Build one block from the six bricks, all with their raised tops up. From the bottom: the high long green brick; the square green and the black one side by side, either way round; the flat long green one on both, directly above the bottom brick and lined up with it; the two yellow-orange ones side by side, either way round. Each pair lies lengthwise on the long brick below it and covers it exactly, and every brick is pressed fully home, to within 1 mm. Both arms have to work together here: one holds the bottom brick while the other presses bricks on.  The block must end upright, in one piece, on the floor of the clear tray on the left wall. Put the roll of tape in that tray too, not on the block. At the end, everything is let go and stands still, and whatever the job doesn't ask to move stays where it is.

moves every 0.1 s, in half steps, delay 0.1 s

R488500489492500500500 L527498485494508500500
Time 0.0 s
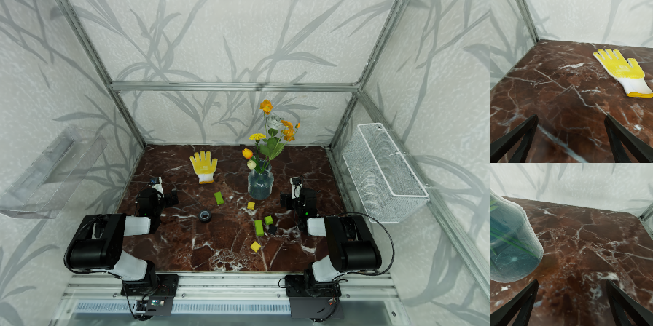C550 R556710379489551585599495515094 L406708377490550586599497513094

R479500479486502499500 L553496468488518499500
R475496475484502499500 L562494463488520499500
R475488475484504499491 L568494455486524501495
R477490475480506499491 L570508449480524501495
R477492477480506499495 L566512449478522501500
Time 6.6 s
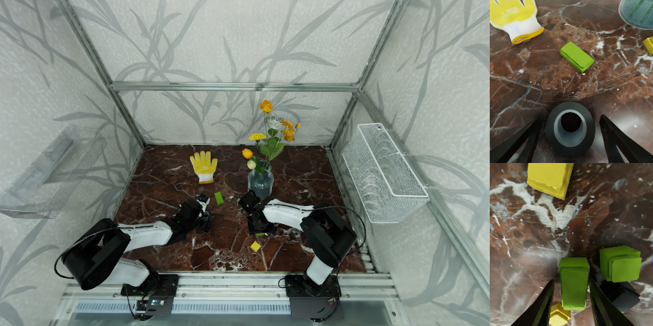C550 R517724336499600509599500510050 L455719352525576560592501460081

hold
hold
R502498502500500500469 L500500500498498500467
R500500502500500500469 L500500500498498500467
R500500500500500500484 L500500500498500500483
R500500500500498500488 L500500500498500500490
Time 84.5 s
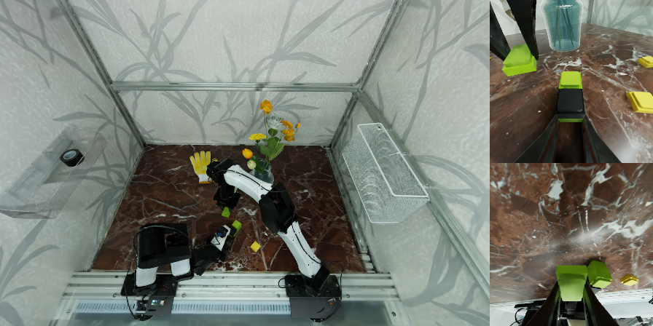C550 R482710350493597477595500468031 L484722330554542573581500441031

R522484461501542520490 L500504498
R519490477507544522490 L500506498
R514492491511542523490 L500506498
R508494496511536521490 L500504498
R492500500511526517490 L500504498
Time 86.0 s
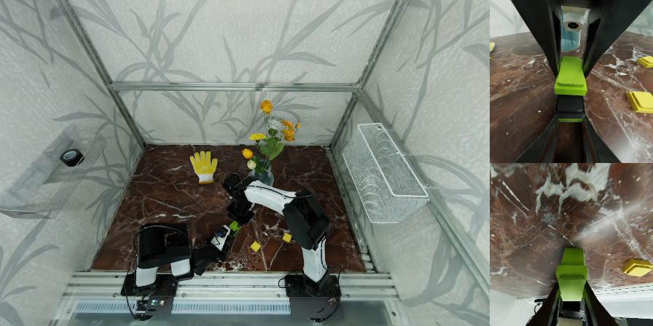C550 R490713338476595482579509440031 L484722330554542573581500441031

R492490496504502504490 L500504498
R492490496 L500504498
R494492496 L500504498
R496496498 L500504498
L500504498
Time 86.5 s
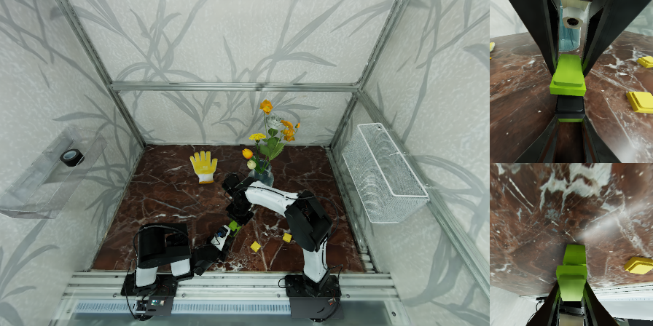C550 R489711338474595484579511439031 L484722330554542573581500441031

L500504498
L500506498
R498504494502498498490 L500506498
R496506490 L500504498
R497508486506498496490 L500506498
R496506490508500496490 L500504498
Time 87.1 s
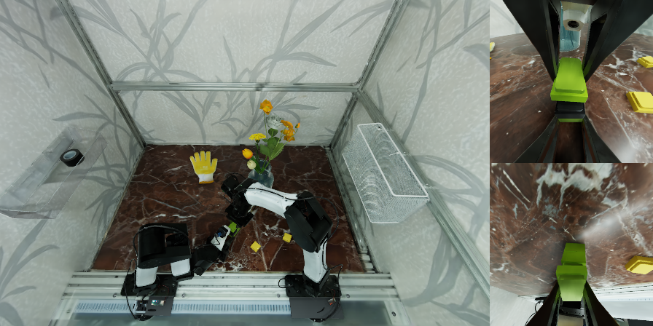C550 R489712336474595483579511440031 L484722330554542573581500441031

R498502496506500496490 L500504498
R500500506506502498490 L500504498
R502500510 L500506498
R504500510 L500504498
R504500508 L500504498
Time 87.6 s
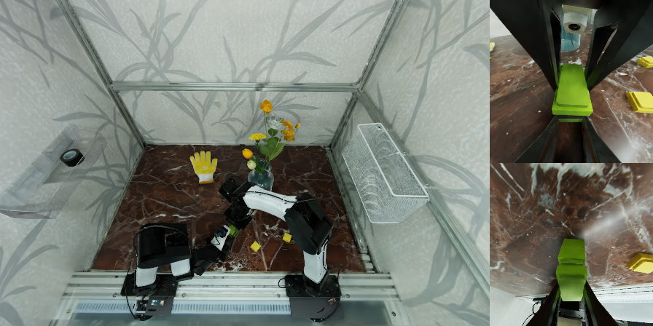C550 R488713334474595485579512440031 L484722330554542573581500441031

R506500508 L500504498
R506500506 L500504498
R504498504 L500506498
L500506498
L500504498
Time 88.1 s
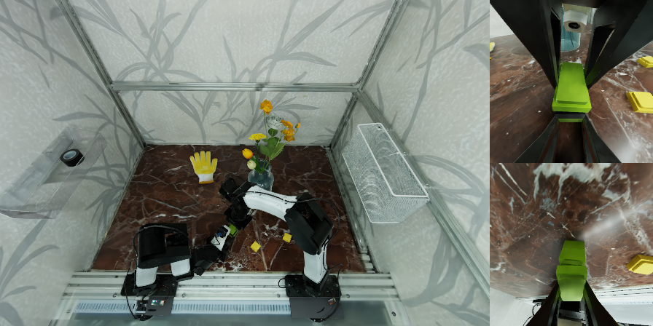C550 R488712335475596486579512440031 L484722330554542573581500441031

L500504498
L500504498
R502500502 L500504498
R504500502502500498490 L500504498
L500504498
L500504498
L500506498
L500506498
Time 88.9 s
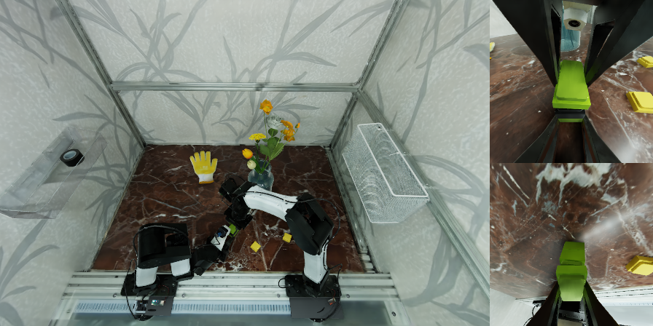C550 R489712335476596487579512440031 L484722330554542573581500441031

L500504498
L500504498
L500504498
L500504498
R500506500 L500504498
R502512500 L500506498
R500512500 L500506498
R498508502 L500506498
R498506502 L500506498
R498506502 L500504498
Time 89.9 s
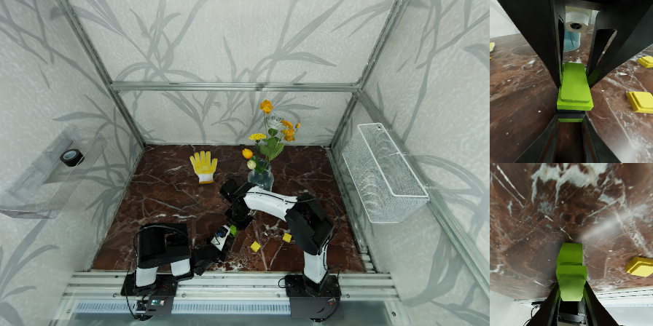C550 R489713335476596487579512440031 L484722330554542573581500441031

R498506502 L500504498
R498506502 L500504498
R498506502 L500506498
R498506502 L500504498
R498506502 L500504498
R484508505500498504490 L500506498
R472510507502498508490 L500506498
R463506510503496512490 L500504498
R457504516505498516490 L500504498
R455504516505496516490 L500504498
R453504516505496516490 L500506498
R470520509502496508490 L500506498
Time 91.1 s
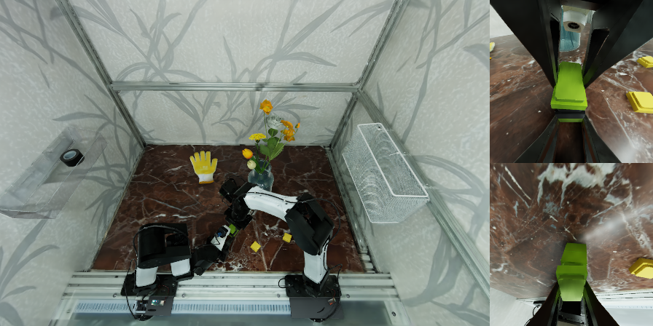C550 R488713336475596489579514440031 L484722330554542573581500441031

R482534503500498502490 L500504498
R484536503 L500504498
R494544500496498492490 L500504498
R502552496493498484490 L500506498
R508558492491498480490 L500504498
R512562491489498475490 L500504498
R517564489489498473490 L500504498
R523568487487498471490 L500504498
R527572487487500469490 L500504498
